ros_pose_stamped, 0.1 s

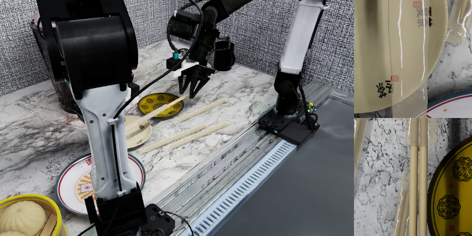R 227 -111 84, 0 44 -90, 100 0 0, 34. L 231 166 74, -1 -25 -97, -100 1 1, 14. Camera -282 464 516, 57 -60 -57, -72 -69 0
right_pose: {position: {x: 0.2270, y: -0.1109, z: 0.0836}, orientation: {x: -0.690, y: -0.688, z: -0.158, w: 0.157}}
right_gripper: {position: 0.0339}
left_pose: {position: {x: 0.2314, y: 0.1656, z: 0.0735}, orientation: {x: 0.700, y: -0.703, z: 0.085, w: 0.092}}
left_gripper: {position: 0.0143}

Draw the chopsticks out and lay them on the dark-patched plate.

right_pose: {position: {x: 0.2265, y: -0.1166, z: 0.0730}, orientation: {x: -0.702, y: -0.682, z: -0.147, w: 0.146}}
right_gripper: {position: 0.0337}
left_pose: {position: {x: 0.2312, y: 0.1655, z: 0.0734}, orientation: {x: 0.699, y: -0.704, z: 0.085, w: 0.092}}
left_gripper: {position: 0.0078}
